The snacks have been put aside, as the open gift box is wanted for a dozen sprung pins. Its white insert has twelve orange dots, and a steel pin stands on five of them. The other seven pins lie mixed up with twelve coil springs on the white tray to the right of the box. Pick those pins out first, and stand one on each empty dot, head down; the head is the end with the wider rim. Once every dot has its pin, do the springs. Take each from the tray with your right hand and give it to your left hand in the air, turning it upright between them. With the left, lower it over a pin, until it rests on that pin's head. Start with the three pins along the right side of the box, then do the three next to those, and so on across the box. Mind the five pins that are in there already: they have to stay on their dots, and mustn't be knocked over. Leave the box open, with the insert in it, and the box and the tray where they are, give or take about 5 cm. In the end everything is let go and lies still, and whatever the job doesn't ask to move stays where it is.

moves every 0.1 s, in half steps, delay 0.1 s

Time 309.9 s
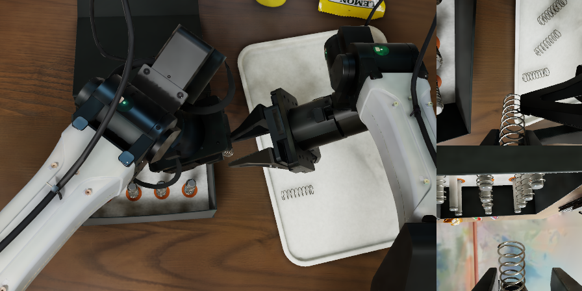C575 R524681295419557483519498402031 L516679294547588505586453518014

R612556533560456423500 L428502551507508548490
R616574528561446406500 L400494581515514562490
R621576526557438398500 L387494596518516563490
R623580520547434392500 L387498596519518561490
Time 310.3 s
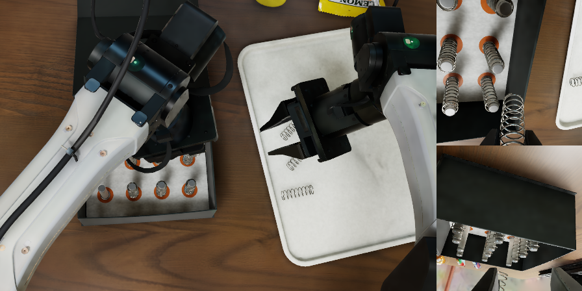C575 R539688301450586492543517412031 L504681300520598498597480516014

R610586511530438400500 L406504575516516543490
R600586509520446411500 L426510557511512526490
R576572504510464437500 L446510535507508516490
R551556503503480460500 L462508521503506510490
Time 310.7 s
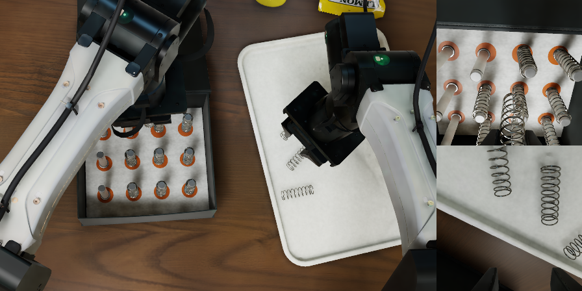C575 R551701302489599498571506430031 L492685308504600500599497511014

R532534502501490477500 L476504512503504508490
R519524501500494485500 L484502509502502505490
R513520501498496489500 L484502507502502505490
R510516502497496490500 L484502507
